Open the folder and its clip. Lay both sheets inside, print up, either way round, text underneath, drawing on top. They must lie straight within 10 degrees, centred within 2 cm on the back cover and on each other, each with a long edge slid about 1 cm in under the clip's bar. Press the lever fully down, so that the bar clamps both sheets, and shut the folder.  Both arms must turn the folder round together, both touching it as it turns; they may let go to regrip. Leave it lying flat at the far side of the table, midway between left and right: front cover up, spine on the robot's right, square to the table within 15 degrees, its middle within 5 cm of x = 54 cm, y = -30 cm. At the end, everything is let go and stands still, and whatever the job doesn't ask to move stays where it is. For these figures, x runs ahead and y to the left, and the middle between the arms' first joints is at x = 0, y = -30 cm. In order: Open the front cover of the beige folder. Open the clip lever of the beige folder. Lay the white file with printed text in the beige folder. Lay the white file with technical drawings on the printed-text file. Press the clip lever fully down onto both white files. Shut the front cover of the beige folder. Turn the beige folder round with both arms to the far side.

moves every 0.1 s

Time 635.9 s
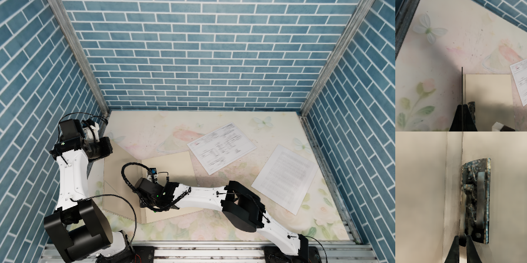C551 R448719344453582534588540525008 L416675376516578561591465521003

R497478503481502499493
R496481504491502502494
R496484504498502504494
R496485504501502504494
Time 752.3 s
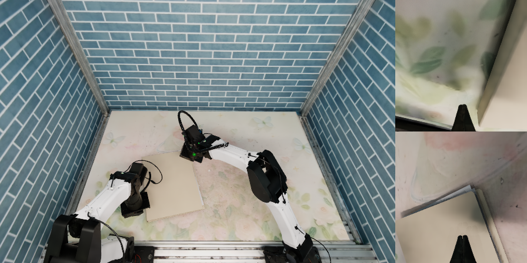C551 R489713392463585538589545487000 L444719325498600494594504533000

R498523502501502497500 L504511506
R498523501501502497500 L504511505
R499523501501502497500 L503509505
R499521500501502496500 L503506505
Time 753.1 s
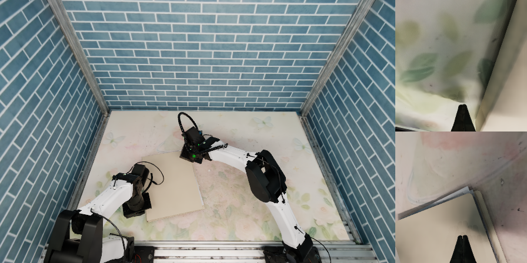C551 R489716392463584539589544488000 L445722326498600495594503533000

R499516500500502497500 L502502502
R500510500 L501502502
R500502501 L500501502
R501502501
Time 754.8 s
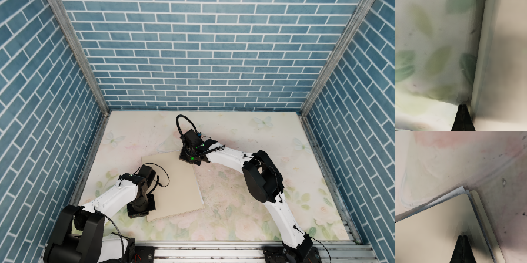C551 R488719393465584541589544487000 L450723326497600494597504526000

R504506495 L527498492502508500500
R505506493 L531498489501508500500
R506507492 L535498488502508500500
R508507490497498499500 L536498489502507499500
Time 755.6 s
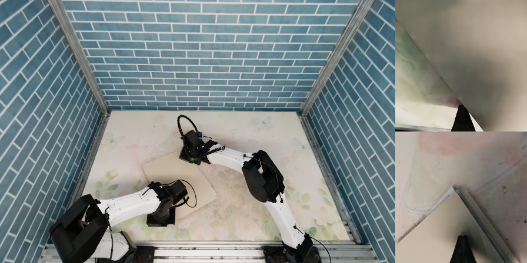C551 R488719394464582545588546487000 L469723316493600496600507501000

R515507484494498497500 L548497501504503493500
R515507484494498496500 L549497502504503493500
R515507483493497496500 L551496504504502492500
R515507483493497496500 L552496505504501491500
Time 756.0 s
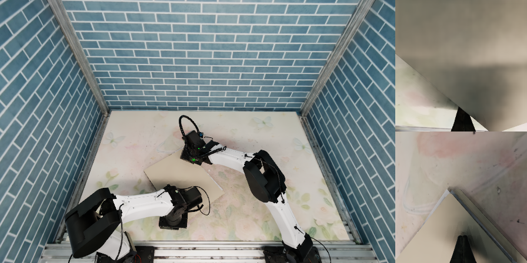C551 R490719394464581546588546487000 L481724315494600498600506495000

R515507483493497496500 L551497506503501491500
R514507482493497496500 L548497507503500491500
R513507482493496497500 L538497506503500492500
R512507482493496497500 L534497507503500493500
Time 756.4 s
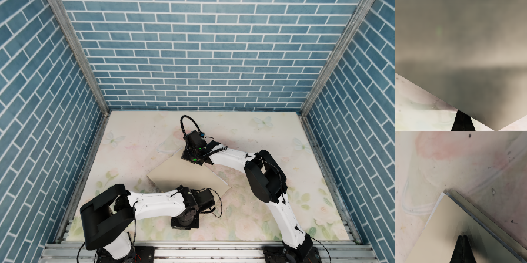C551 R491719395464581546588546487000 L492724315498600500600502493000

R512507482493496496500 L531497507502500493500
R512507482493497496500 L530497507502500494500
R512507482493497496500 L527497506502500494500
R512508482492496496500 L524497505502500494500
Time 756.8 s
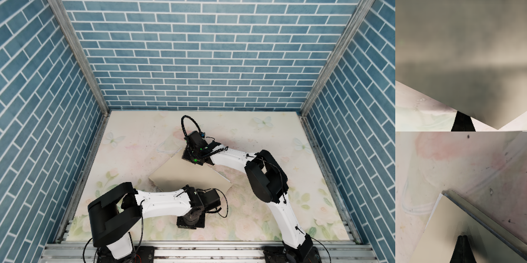C551 R491719394464581547588546487000 L497724316500600501600500492000

R511507484493497496500 L522497506502500495500
R510506485493497497500 L520498506502500495500
R510506486494498497500 L521498506502500495500
R509506487494498497500 L520498506502500495500
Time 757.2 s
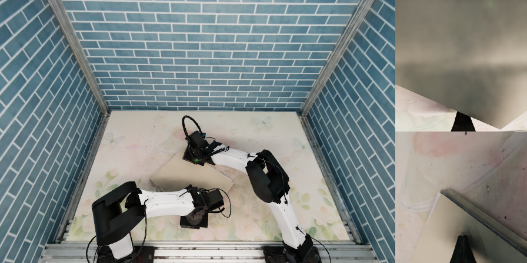C551 R492719393464582545588546487000 L500724316501600501600499492000

R508506488495498497500 L519498506502500495500
R508506489495498497500 L516498506501500496500
R507507489495498497500 L513498505501500496500
R506506490495499497500 L512498505502500496500
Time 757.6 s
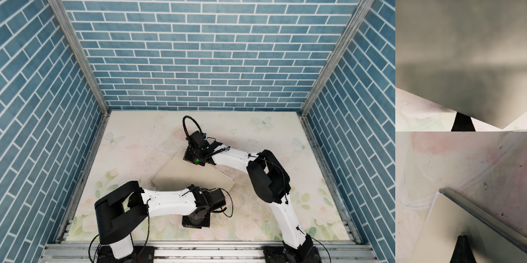C551 R493719392464582544588546488000 L502724316502600501600498492000

R506506492496499497500 L511498504502500496500
R505506494497500497500 L510498504502500496500
R504506495497500498500 L509498504501499497500
R503506496498500498500 L506498504
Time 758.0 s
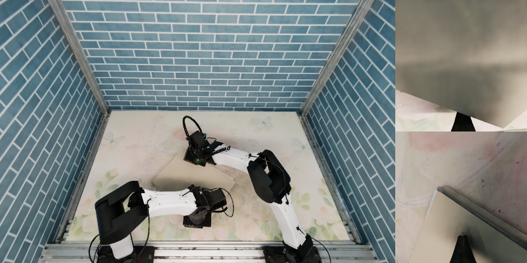C551 R493719392464583542589545487000 L504723317504600501600496492000

R503506496 L504498503
R502506496 L502499502
R502506496
R502506496
R502506496
R502506496
R502500497 L498495498
R501494498 L495491495
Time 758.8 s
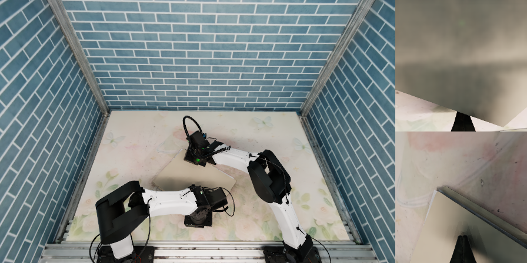C551 R494719391464584542589544487000 L505723317505600502600495492000

R502484498 L492480493
R502473500 L489469492
R507462499500500499500 L480462498501499501500
R512451500501500499500 L469462502501498503500
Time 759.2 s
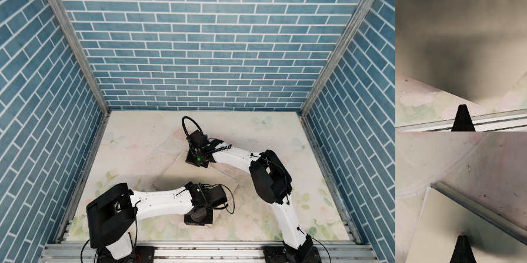C551 R498719386470590533592536485000 L505715318511599504599490493000

R519449499503501500500 L457472509500496505500
R522446501505501501500 L450479515500495506500
R523447503507501502500 L450485516499497506500
R527455502507501501500 L451489514499498506500
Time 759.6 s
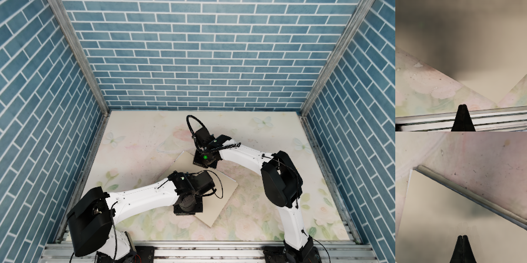C551 R508711379476594525594528483000 L496706326511599508599488503000

R528462500506500501500 L451491511499499506500
R529466499505500500500 L451492510498499506500
R516468507507500502500 L462496503498501506500
R516467507508500502500 L463496503498502506500
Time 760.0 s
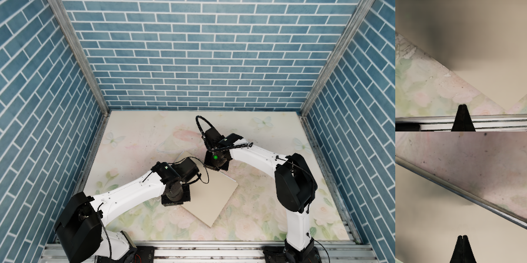C551 R519708372483597519596521482000 L485703333509599510599490509000

R519469504508500501500 L462495505498501506500
R527470500506500500500 L457491510498500505500
R518469507508501502500 L466493505498501504500
R518470506508500501500 L468490506498501503500
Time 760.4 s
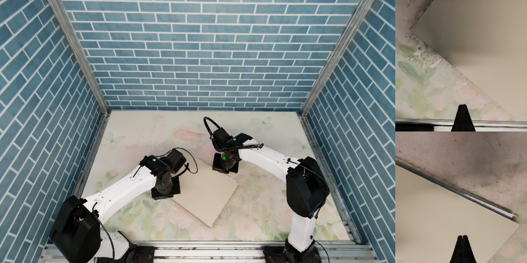C551 R528705367487598515597515482000 L475701338506599510599492514000

R519473502507500500500 L468488509499501502500
R523475499506500499500 L466486514500499501500
R513477492506499499500 L473489521500499500500
R499479486507497499500 L484492525500499500500
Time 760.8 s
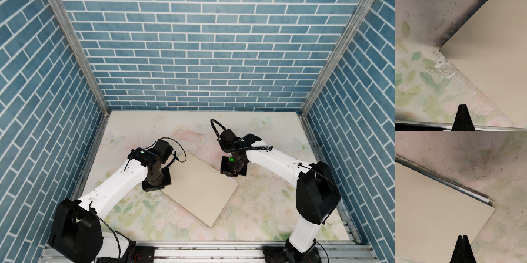C551 R536703359492599509598510483000 L466698347505599514598492520000

R492483493508498501500 L493497518
R479486492508498502500 L504504518498500499500
R471488493509499503500 L512507520499499497500
R464489488509499504500 L517507528500498496500
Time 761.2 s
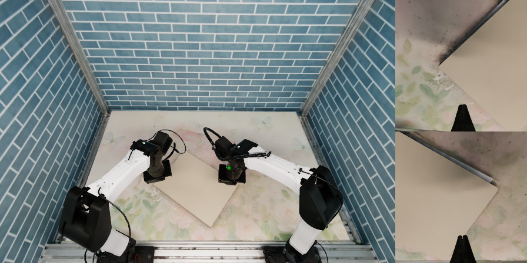C551 R532703349494600505599506490000 L467699355505599514597492522000

R470489496510501505500 L514505522500498496500
R470490497509502505500 L516504522501497496500
R467490496509502505500 L518504524501496495500
R461490490508501505500 L521506530501495495500
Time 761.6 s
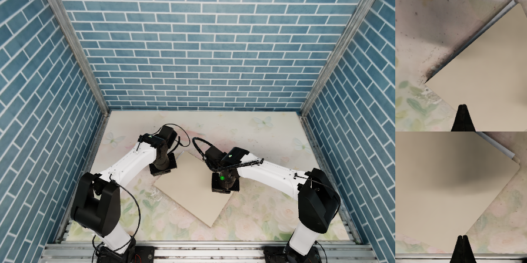C551 R526704341495600504600505493000 L471701365506598516596489526000

R465491496508501506500 L516506522500496496500
R465492497508502506500 L517506521500495496500
R461494496507502506500 L519505523500495495500
R455495489507501506500 L524506530501495495500
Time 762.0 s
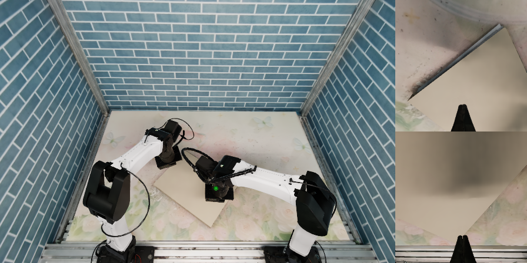C551 R520704332497600502600503497000 L476703375508598519594486532000

R459494495507501507500 L519506520500497496500
R459493495507502507500 L519507519500497496500
R457493493506502507500 L520506521500496496500
R452494488505501508500 L524507528501496495500
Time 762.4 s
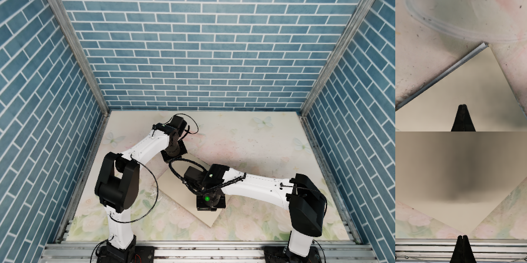C551 R512706325498600501600502500000 L481705384509597522592483536000

R458494491505500508500 L519507519500497496500
R462497494505502508500 L516509514499497496500
R463498497505502508500 L514510510499498497500
R461499496505502508500 L515511512499498497500
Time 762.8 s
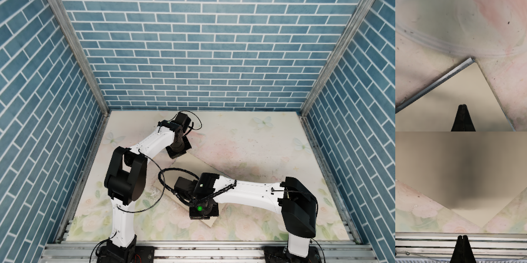C551 R507708318499600500600501503000 L485708391511597524590480540000

R462499497505502508500 L513511509499499497500
R467500503505503509500 L510512504
R471500507505503510500 L508511499
R472501510505503510500 L507511497
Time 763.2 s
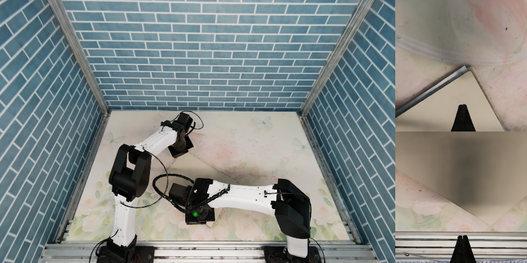C551 R504709316500600499600500503000 L487711394511596525589479541000

R473503510505503510500 L506513495
R474505510505503509500 L505516493497502499500
R475506510505502509500 L504518491496502499500
R475506510505502510500 L504518490496502499500
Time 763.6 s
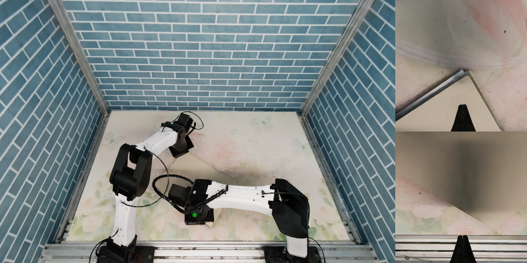C551 R504712316500600499600500503000 L487713395512596526588478541000

R475503510506502510500 L504515490496502499500
R475500510506502510500 L504512490496502499500
R474497511506502510500 L503510491496502499500
R475497510506502509500 L503509490496502500500
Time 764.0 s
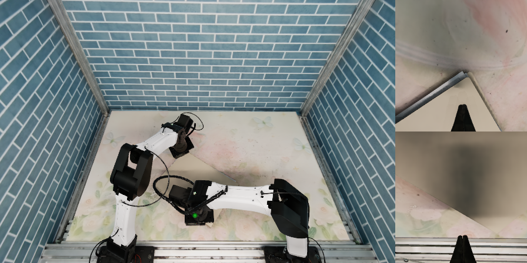C551 R504713316499600499600501502000 L487714396512596527588477541000

R476497510506502509500 L503509489496502500500
R476497510506502509500 L502508490496502500500
R477496510505502508500 L502506493
R481496509505501507500 L501503496
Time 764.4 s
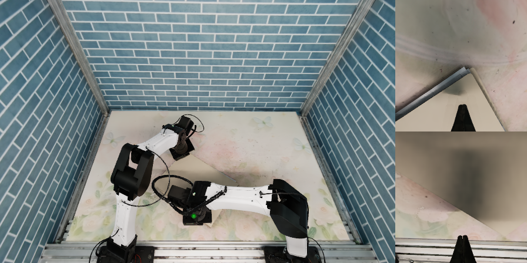C551 R500713316496600501600504501000 L488716394513596524589478541000

R486495508504501506500 L499501497
R491496505503500504500 L499500498
R496497503 L499500498
R498497501
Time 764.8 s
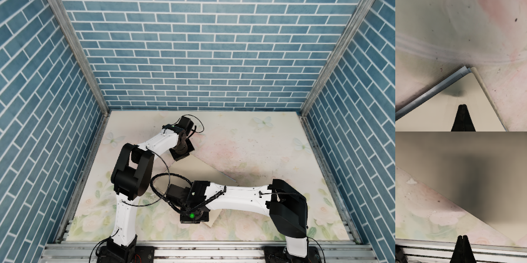C551 R498713318492600504600508501000 L488716393513596523589478541000

R500497500
R500497500
R500498500
R501498499
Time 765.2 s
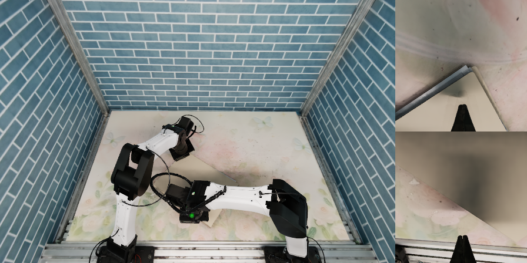C551 R497713318492600504600508501000 L488716393513597523589479541000

R501499499
R501499499
hold
R501499499
R501499499
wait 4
R507504495 L506503497501501500500
R512509491499498499500 L512506494501503500500
R512509491 L512505495
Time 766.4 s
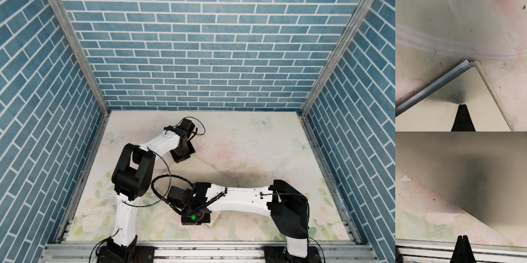C551 R500714317494600504600506502000 L490718390513597521590480539000

R509510492 L512504499502502499500
R505509494 L509503502503501499500
R505509494 L507505502503501499500
R503509496 L506506502
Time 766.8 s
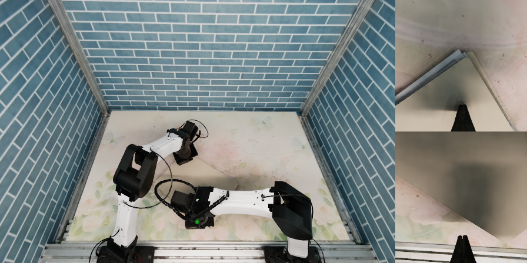C551 R503717314495600503600505503000 L492720389514597521591479536000

R502508498 L504506503
R501509499 L503508502
R501509500 L501510500
R500509501 L500513499
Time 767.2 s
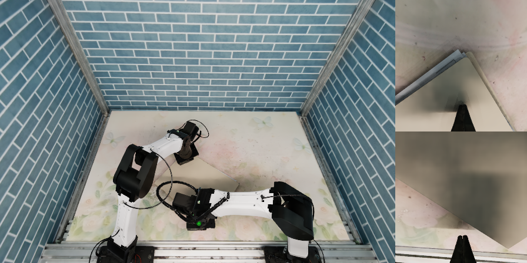C551 R504719314494600503600506503000 L493720390515596524591477535000

R500508501 L499514498
R499506501 L499514498
R499504501 L498514497
R500504501 L498514496
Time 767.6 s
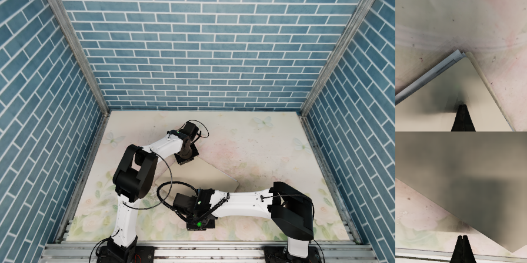C551 R503720314493600504600507503000 L494719390516595525591476535000

R501504501 L497514496497499502500
R501504501 L497514496497499502500
R501503501 L497514495497499502500
L497514495497499502500
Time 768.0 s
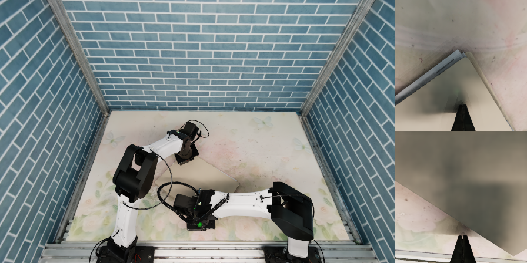C551 R504721314493600504600507503000 L494719390516595525591476535000

L497514495497499502500
L497514495497499502500
L497514495497499502500
L497514496497499502500
R503500503500501500500 L497514496497499502500
R505500506500502499500 L497513496497499502500
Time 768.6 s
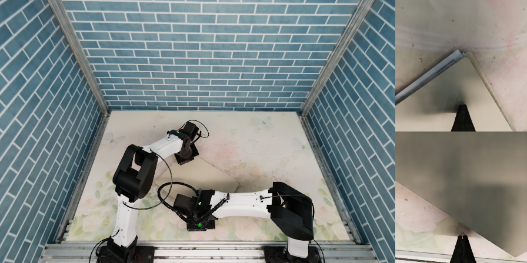C551 R504721314493600503600507503000 L494719390516595525591476535000

R507499509 L497513496497499502500
R508498511500503500500 L497513496497499502500
R514498509500502499500 L497513496497499502500
R518498508 L498513496497499502500
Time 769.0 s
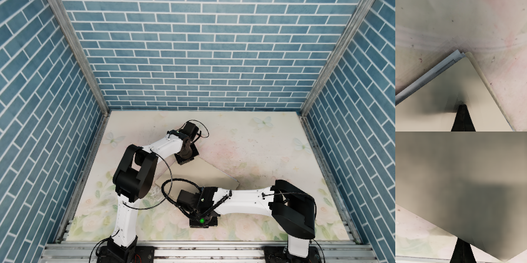C551 R507721317493600503600507500000 L494719390516595525591476535000

R523498508500500498500 L498513496497499502500
R528499509500499497500 L497513496497499502500
R533500511500498496500 L496513495497499502500
R537501513500498495500 L495513495496499502500
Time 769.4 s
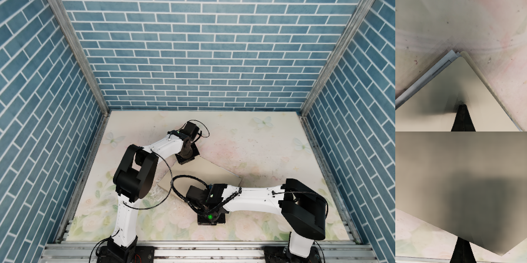C551 R515720319494600502600506499000 L495719391517595527590474534000

R538501515500497495500 L495513494496499502500
R539501516500497495500 L494513493495499503500
R539501517500496495500 L494513492495499503500
R539501518501496495500 L494512493495499503500
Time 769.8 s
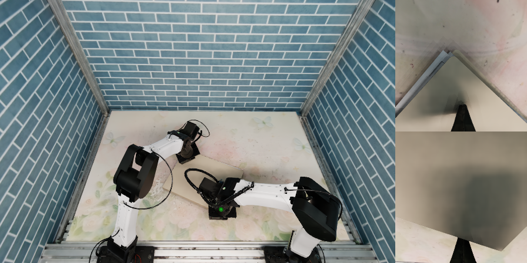C551 R525720324495600501600505500000 L496719392518594528590473534000

R539501519501495495500 L494512492494499503500
R539502520501495494500 L493512491494499503500
R538502522501495494500 L493512491494499503500
R537502524501494495500 L493512490494499503500
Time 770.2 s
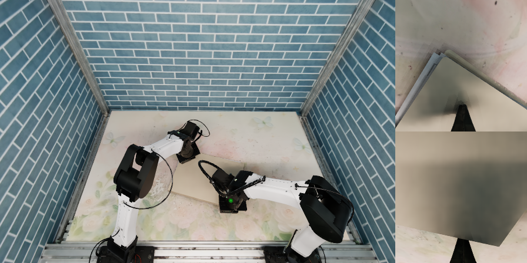C551 R536720330496600500600504501000 L496719393518594529590472534000

R536502525501494495500 L493512490494499503500
R535501526502494496500 L493512490493499503500
R532501527502493496500 L493512490493499503500
R531501528502493497500 L493512490493499504500
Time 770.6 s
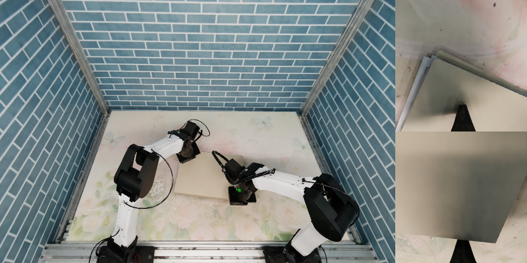C551 R546720337497600500600503503000 L496719393518594530590472534000

R529501530503493497500 L493512489493500503500
R527501532503493497500 L492512489493500503500
R524501534504493498500 L492512488493500503500
R522501538504494498500 L493512489493500503500
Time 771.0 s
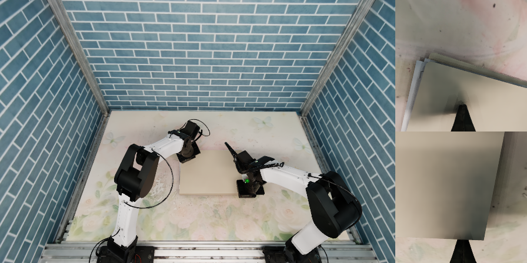C551 R555720345497600501600502505000 L496719394518594529590472534000

R520501540504494498500 L493512489493500503500
R519502541504494498500 L493512489493500503500
R517502542505494498500 L493512489493500503500
R515502543505495498500 L493512489494500503500
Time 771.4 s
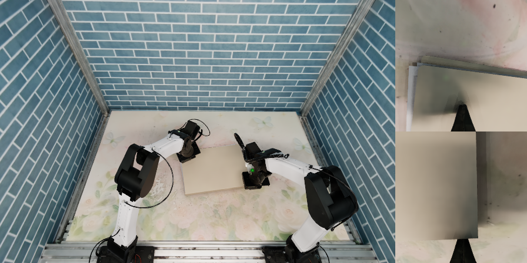C551 R562720355498600503600502508000 L496719394517594529590473534000

R513502543505496498500 L493512489494500503500
R510502541505496498500 L493512489494500503500
R507503533505497499500 L493512489493500503500
R505503529505498499500 L494512489494500502500
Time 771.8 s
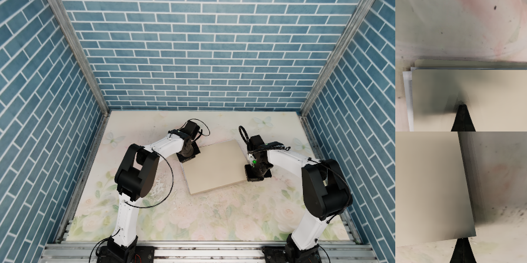C551 R566719363498600505600501510000 L496719394517594529590473534000

R504503527504499499500 L494512489494500502500
R503503528504500499500 L494512489494500502500
R502503524504500499500 L494512489494500502500
R501503521503500499500 L495512488494500502500
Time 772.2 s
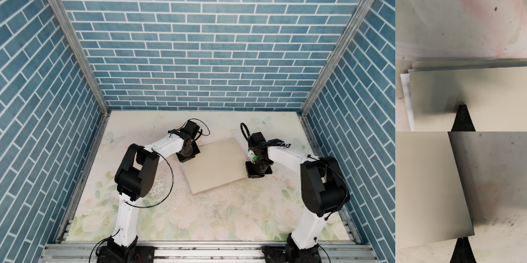C551 R567719367499600506600501509000 L495719394517594529590473534000

R501503520 L495512488494500502500
R502503522503501499500 L495512488494500502500
R502503522 L495512488494500502500
R501504521502501500500 L495512488494500502500
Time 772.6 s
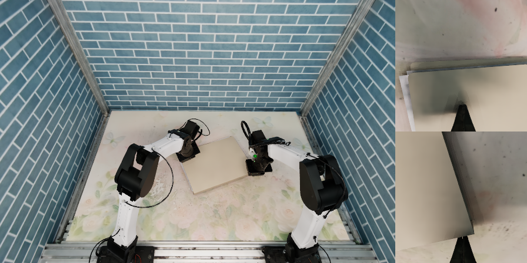C551 R568719370499600507600500508000 L495719394517594530590473534000

R501504519 L495512488493500502500
R500504515 L495512488493500502500
R499504512 L495512488493501502500
R499504511 L496512488493501502500
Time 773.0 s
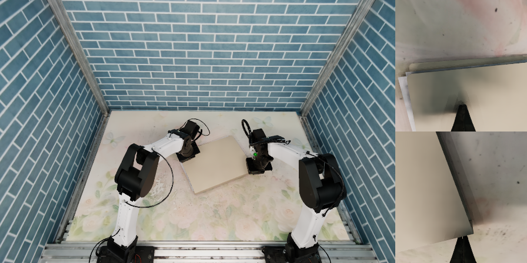C551 R568719371499600507600500508000 L495719394516594530590473535000

R499504511 L496512488493501502500
R499504511 L495512488494500502500
R499504509 L496512488494501502500
R498502507 L496512488494501502500
